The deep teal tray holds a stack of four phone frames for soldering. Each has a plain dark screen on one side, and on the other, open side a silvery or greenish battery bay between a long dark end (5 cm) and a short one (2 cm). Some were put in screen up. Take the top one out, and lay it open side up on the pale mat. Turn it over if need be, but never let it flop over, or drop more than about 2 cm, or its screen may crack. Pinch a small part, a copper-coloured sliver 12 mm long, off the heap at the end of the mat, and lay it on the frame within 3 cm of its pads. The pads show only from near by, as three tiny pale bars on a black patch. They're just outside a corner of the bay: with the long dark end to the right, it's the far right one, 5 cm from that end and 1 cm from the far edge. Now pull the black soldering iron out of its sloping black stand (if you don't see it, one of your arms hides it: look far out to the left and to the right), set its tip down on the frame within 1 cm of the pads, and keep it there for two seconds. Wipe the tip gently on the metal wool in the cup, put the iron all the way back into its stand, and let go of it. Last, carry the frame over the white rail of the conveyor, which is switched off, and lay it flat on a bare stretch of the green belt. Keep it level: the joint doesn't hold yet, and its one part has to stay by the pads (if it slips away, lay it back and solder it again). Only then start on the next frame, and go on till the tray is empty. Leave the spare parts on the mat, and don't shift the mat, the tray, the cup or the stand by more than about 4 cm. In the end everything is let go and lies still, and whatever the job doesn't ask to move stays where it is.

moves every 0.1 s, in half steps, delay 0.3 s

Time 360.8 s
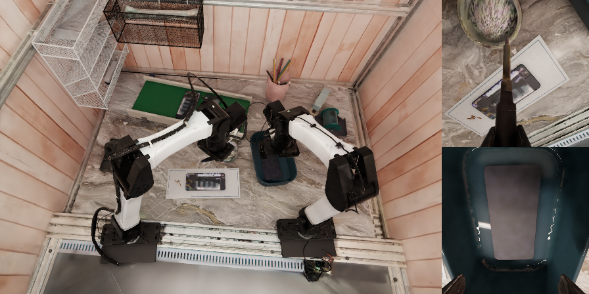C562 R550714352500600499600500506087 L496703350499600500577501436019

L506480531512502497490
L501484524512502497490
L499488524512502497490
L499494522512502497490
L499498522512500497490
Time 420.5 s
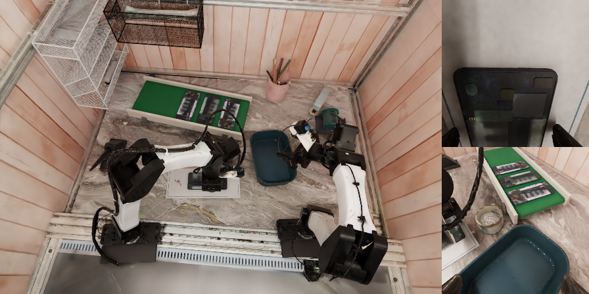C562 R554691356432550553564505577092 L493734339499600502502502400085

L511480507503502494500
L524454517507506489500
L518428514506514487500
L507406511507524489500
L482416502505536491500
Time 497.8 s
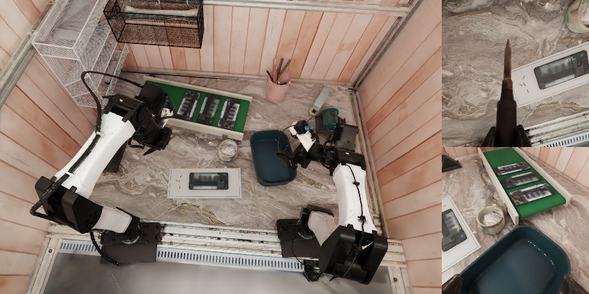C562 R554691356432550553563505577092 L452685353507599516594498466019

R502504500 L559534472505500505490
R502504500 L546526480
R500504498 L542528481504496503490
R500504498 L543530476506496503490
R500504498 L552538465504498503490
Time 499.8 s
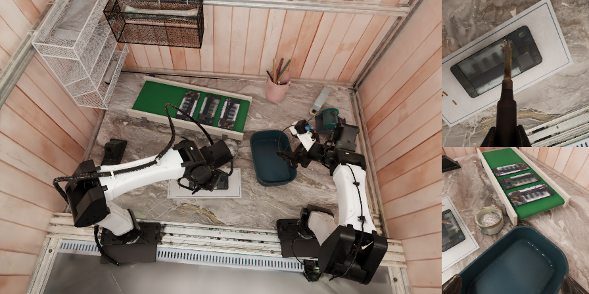C562 R554691356432550554563504577092 L487707330508599514588500453019

L495522505504498503490
L495516505504498503490
L495510507504498503490
L495506507504498503490
L495506505504498503490
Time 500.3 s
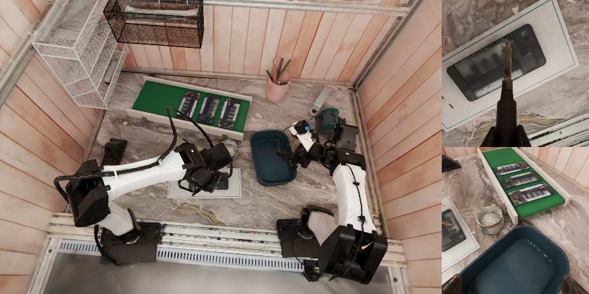C562 R554691356432550553563504577092 L486711330507599515589500454019

L493506505505498505490
L493506505505498505490
L492504503504498503490
L494504503
hold
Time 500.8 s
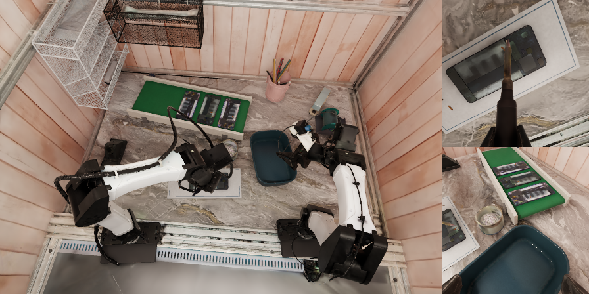C562 R554691356432550553564505577092 L486711330507599516589501454019

hold
L502496500
hold
hold
hold
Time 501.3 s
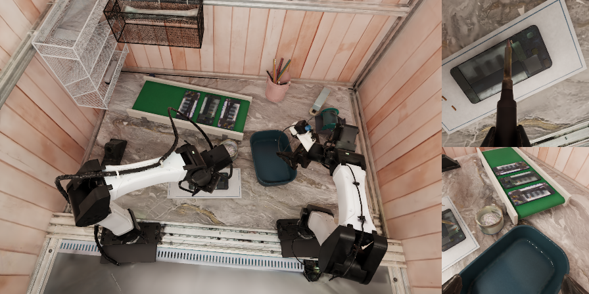C562 R554691356432550553564505577092 L485712331505598517589503455019

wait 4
L506506497
L511514495
L511522495
L507530495
L502534500
L500534500
L500530500
L498526496
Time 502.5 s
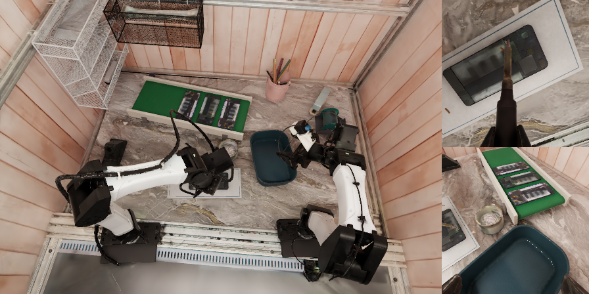C562 R554691356432550553564505577092 L487714330507598518589502454019

L497522494
L495522491
L495516493
L495514495
L495512495
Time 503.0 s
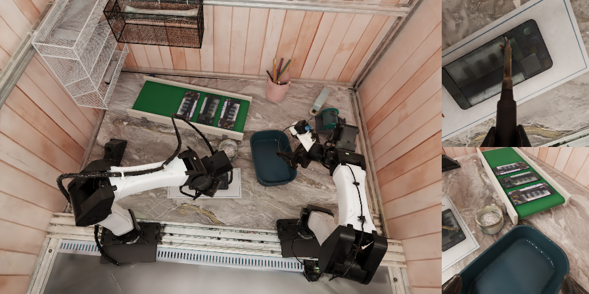C562 R554691356432550553564505577092 L486717329507598518589502455019

L495512495
L495512495
L496512497
L495512495
L495510495
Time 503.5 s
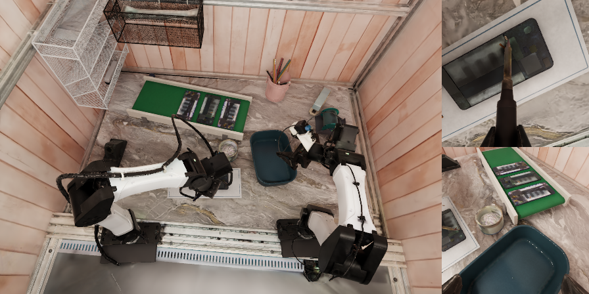C562 R554691356432550553564505577092 L486718329507598519589502455019

L495510495495500505490
L495510495495500505490
L493508495495500505490
L493508495
L495508495
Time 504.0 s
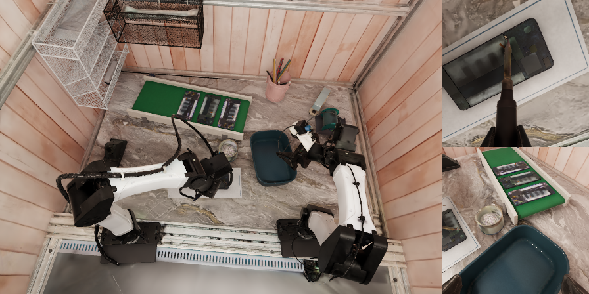C562 R554691356432550553564504577092 L486718329507598519589502455019

L498508496
L498506496
L498506496
L498504496
L498504496
L498504496
L498504496
L498504496
L498504496
L497504494
L497504494
L498502496
L498502496
L498502496
L500502496
L498502496
L500502496
L500500496
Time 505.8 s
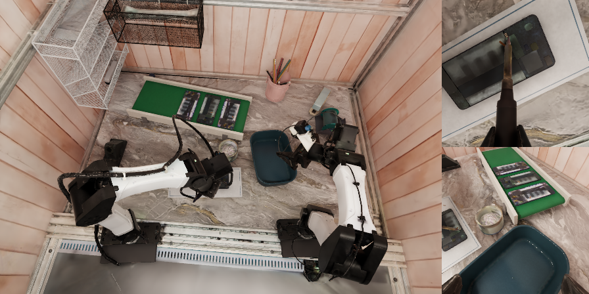C562 R554691356432550553564505577092 L486719329507598519589503455019

L500502496
L500500496
L498500496
L498500496
L500500496
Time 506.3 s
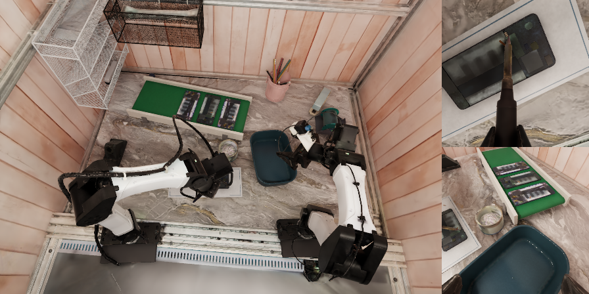C562 R554691356432550553564505577092 L486719329506598519589503455019

L500500496
L498500496
hold
hold
hold
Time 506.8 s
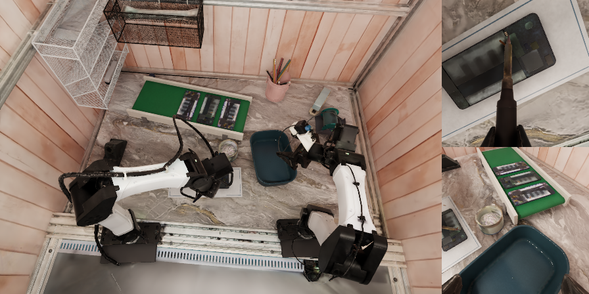C562 R554691356432550553564505577092 L486719329506598519589503455019

hold
hold
hold
hold
hold
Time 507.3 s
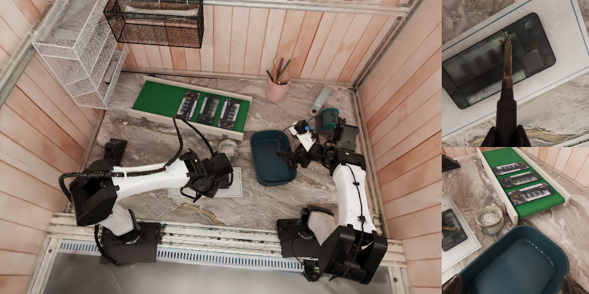C562 R554691356432550553564505577092 L486719329506598518589503455019

hold
L506474499501504496490
L512450500503506492490
L516418514501512494490
L518392532503516494490
L529392567505522495490
L525416590506524499490
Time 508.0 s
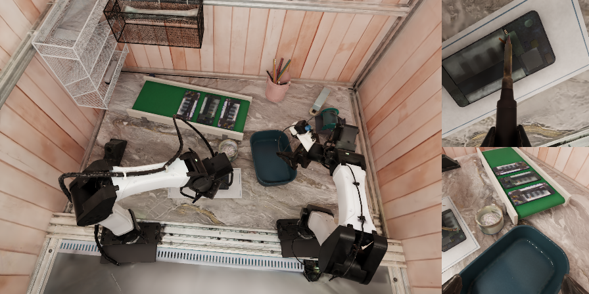C562 R554691356432550553564505577092 L486718327505599515589502454019

L518442596503528506490
L516450595503532508490
L520444594503534506490
L520442592504534503490
L513452569508528503490
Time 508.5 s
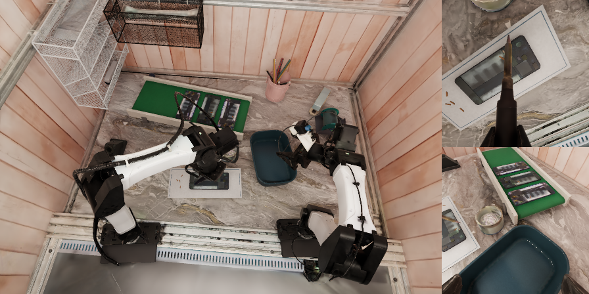C562 R554691356432550553564505577092 L490705337504600506583500444019

L507468560508524503490
L506478552508520503490
L512482561510516501490
L512484561512512499490
L508480551514510498490
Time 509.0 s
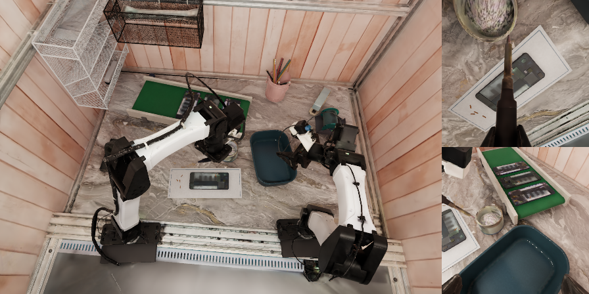C562 R554691356432550553564505577092 L494701349500600499574500432019

L507482539514506498490
L504486532514504498490
L504492530514502496490
L504496532516502496490
L504500532516502496490
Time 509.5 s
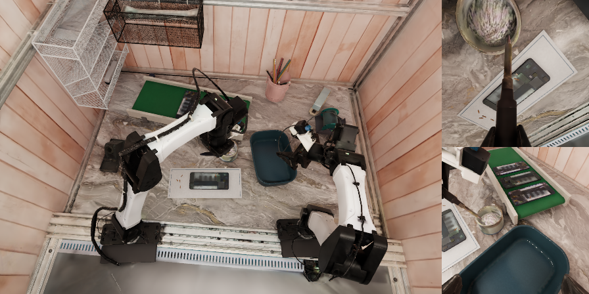C562 R554691356432550553564505577092 L496703353497600496570499428019

L504502532516502498490
L506496535516502496490
L509492537517502494490
L509490537517502494490
L509486537519500494490
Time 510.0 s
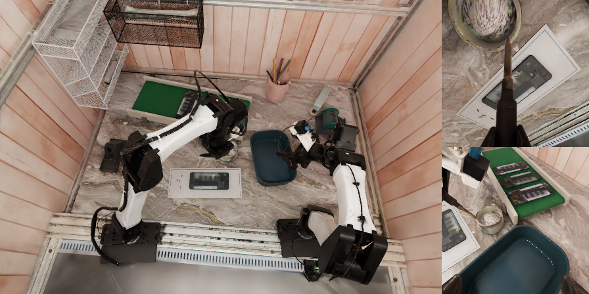C562 R554691356432550553564505577092 L495705352495600494569499428019

L508486535519500494490
L508486533517500494490
L505486526514500496490
L502486518512500497490
L501486510508500497490
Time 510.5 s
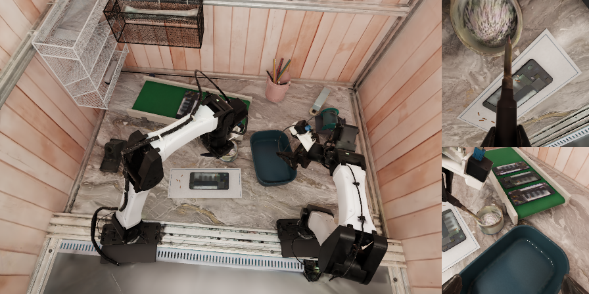C562 R554691356432550553564505577092 L496705354496600495569500428019

L503486506
L500486502
L500486500
L500490498
L500492496
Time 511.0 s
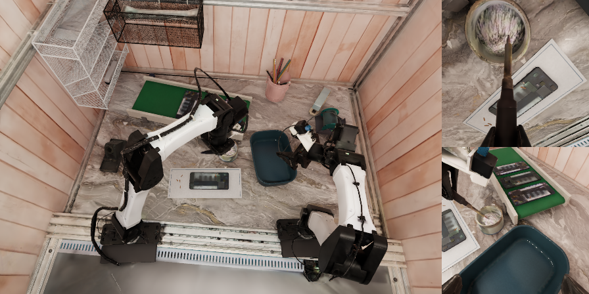C562 R554691356432550553564505577092 L496705357496600500569502428019

L500494496
L500498496
hold
hold
hold
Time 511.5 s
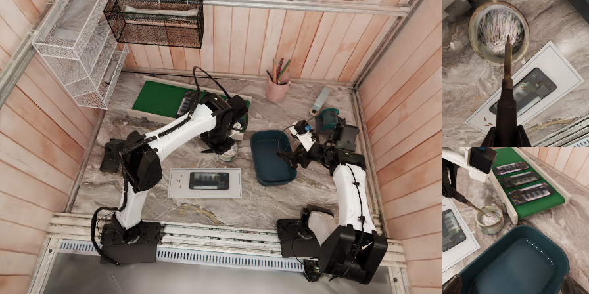C562 R554691356432550553564505577093 L496704357498600501569502428019

hold
L500510500
L502520502
L499526504
L493530507
L487528510
L485520512
L488514514
L488512514
L491514509
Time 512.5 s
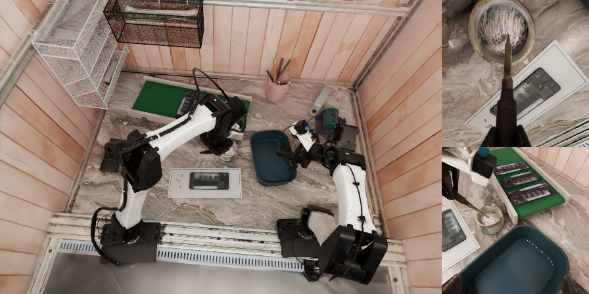C562 R554691356432550553564505577093 L495706358497600500569502428019

L493516505
L498516496
L503516492
L504516487
L508516483
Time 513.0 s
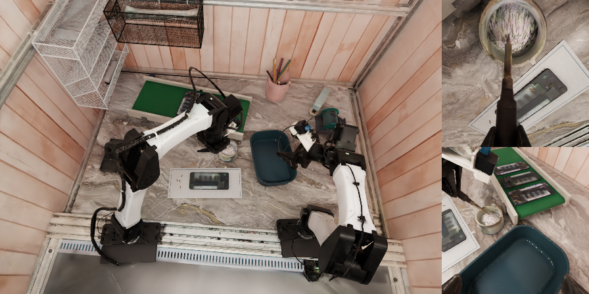C562 R554691356432550553564505577093 L493707359497600501569502428019

L506516485
L504516487
L504516487
L505516489
L505516489
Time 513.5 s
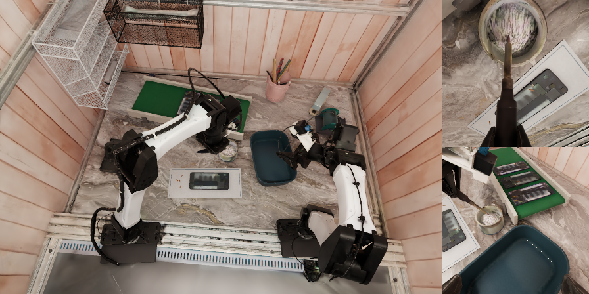C562 R554691356432550553564505577093 L493707359498600502569502428019

L503514490
L503514492
L503514492
L501512492
L501512494
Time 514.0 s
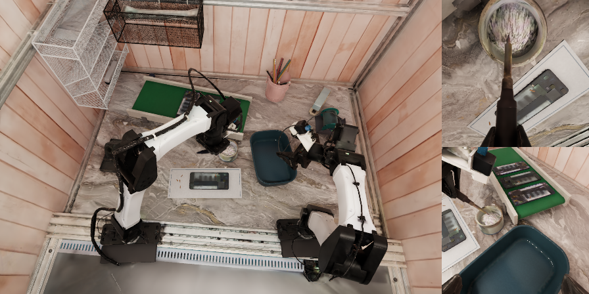C562 R554691356432550553564505577093 L493707359498600503570504428019

L501512494
L501512494
L501512494
L501512494
L501510494
L501510494
L501510494
L501510494
L501510494
L501510494
L501510494
L508482499501502496490
L513454504507502491490
L513420508512500484490
L516388512518500480490
L477396513520492481490
L440412504518486486490
L410432493515482490490
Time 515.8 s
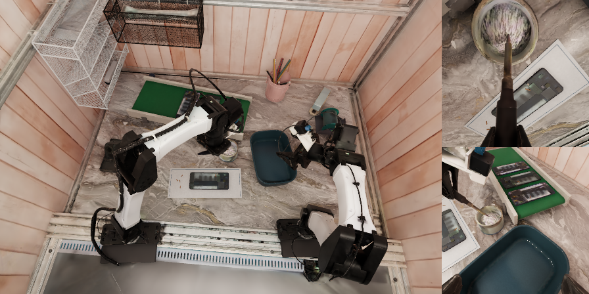C562 R554691356432550553564505577093 L495705357500600503569502428019

L403452496513480492490
L404466502513478494490
L408474504515480494490
L435474510517484494490
L435472512517484492490
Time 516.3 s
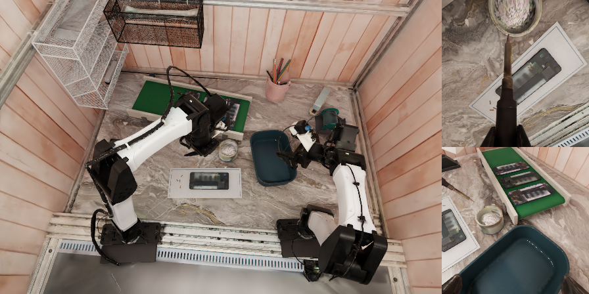C562 R554691356432550553564505577093 L483697352503600505573501431019

L431472513519484494490
L414476507517482494490
L433472508517486494490
L433474508518488496490
L428478507518488496490
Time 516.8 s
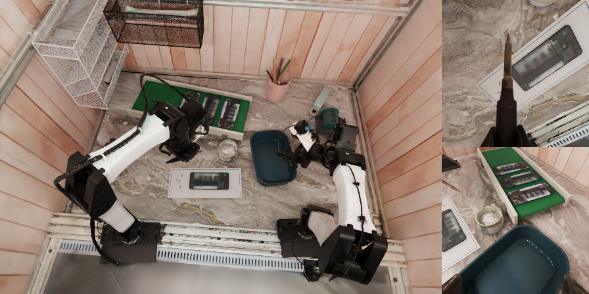C562 R554691356432550553564505577093 L468698348503600505579501439019

L411484501516486498490
L430478507516490496490
L432476507518490496490
L428482503516490498490
L411486495514488498490
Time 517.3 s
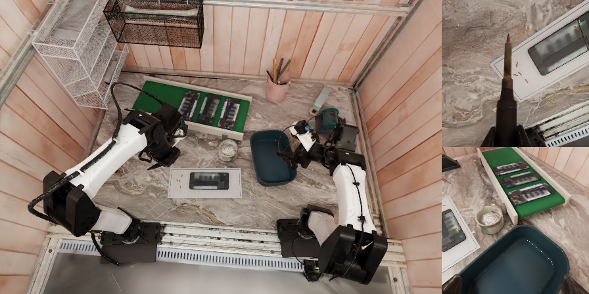C562 R554691356432550553564505577093 L453698345503600507585501447019

L434480500514492498490
L434480500514494500490
L427484495514492500490
L408488489512486500490
L429484495512492500490
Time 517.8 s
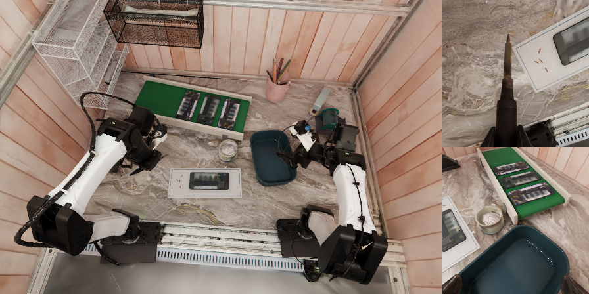C562 R554691356432550553564505577093 L440699342505599510589501454019

L433484494512494500490
L427488493512494500490
L410490487512488502490
L433484492513492504490
L435486492513496504490
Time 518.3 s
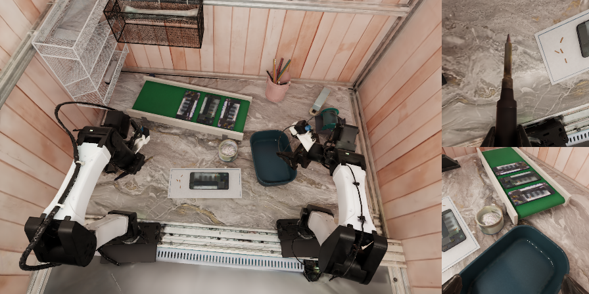C562 R554691356432550553564505577093 L426700339505599512592500462019

L426488489510492503490
L407490483511486505490
L430486489511492507490
L432488490511496507490
L424488491511494505490
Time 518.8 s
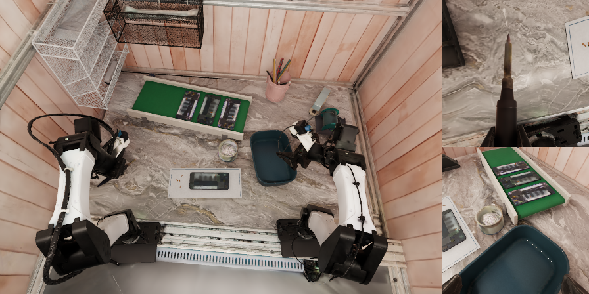C562 R554691356432550553564505577093 L411701336505599514596499473019

L406490488511488505490
L425490493511492507490
L424488506513494510490
L421486512513492510490
L413488513511486511490
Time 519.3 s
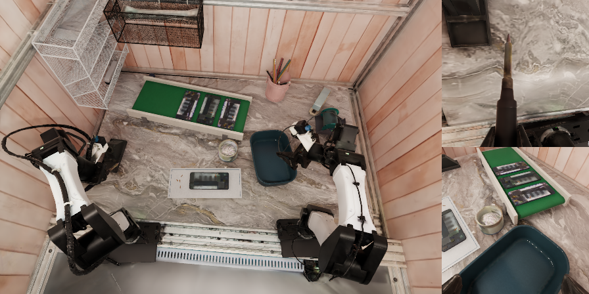C562 R554691356432550553564505577093 L397702331506599515599497485019

L429482515512490513490
L452478532512496515490
L469478542512500515490
L475482545510500513490
L476480537509498511490
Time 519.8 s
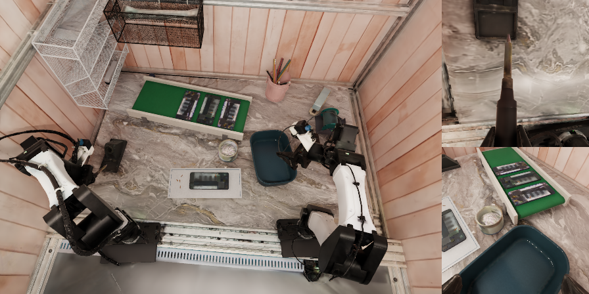C562 R554691356432550553564505577093 L387705331506599516600496491019

L474478534509494511490
L474476532509494511490
L476476533509494511490
L476478533509494511490
L476478531509494511490
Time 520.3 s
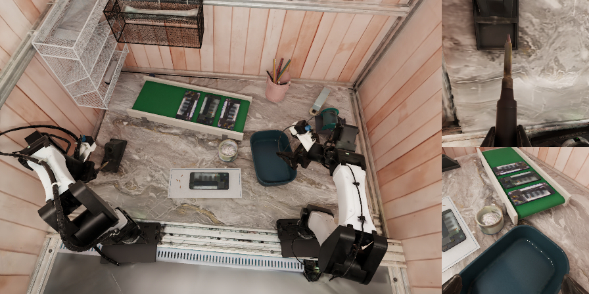C562 R554691356432550553564505577093 L387707335506599516599496488019

L476478533509494511490
L475474527510494513490
L475472523510494513490
L472472518510494513490
L472472516510494513490
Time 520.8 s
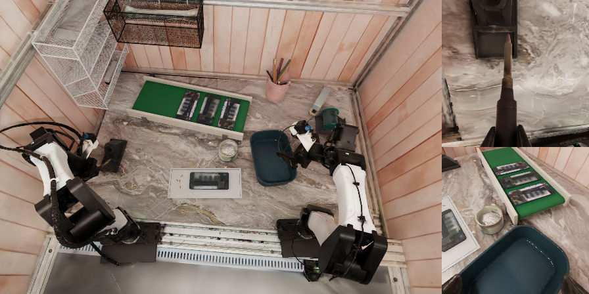C562 R554691356432550553564505577093 L388708338507599516599495488019

L472472516509494511490
L473472513509494511490
L475476511507494511490
L485484506505496507490
L490490501503498506490
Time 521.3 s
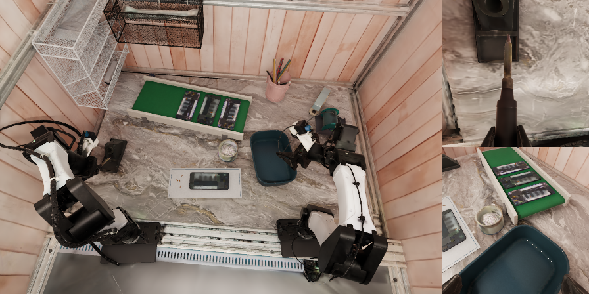C562 R554691356432550553564505577093 L387707340505598517599497488019

L494492499
L494494497
L496498497
hold
hold
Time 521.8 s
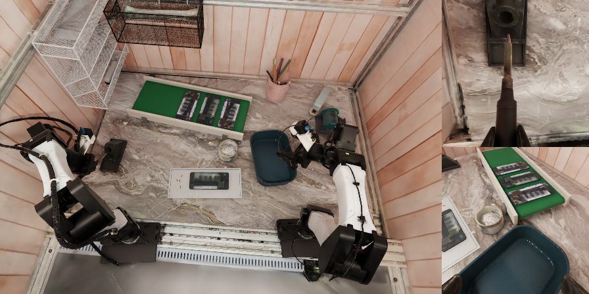C562 R554691356432550553564505577093 L385705342502598520599500489019

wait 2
L501506508500498500490
L500510516
L503514522500498498490
L503520524
L505524526497498494490
L505524528497496494490
